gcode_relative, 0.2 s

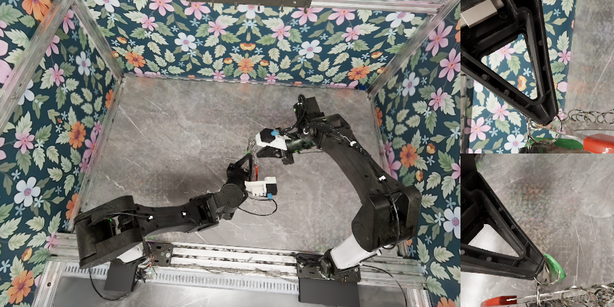R 307 -62 199, -14 80 -59, 99 17 -1, 1. L 289 -23 203, 93 -34 -12, -16 -8 -98, 2. Camera -2 16 884, 41 2 -91, 7 -100 0

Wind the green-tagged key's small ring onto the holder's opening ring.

T1 G91 G1 X-0.3 Y0.1 Z0.4 A0.2 B0.1 C0.0 S0.0
T2 G91 G1 X0.5 Y1.1 Z1.5 A0.0 B0.0 C-5.8 S0.0
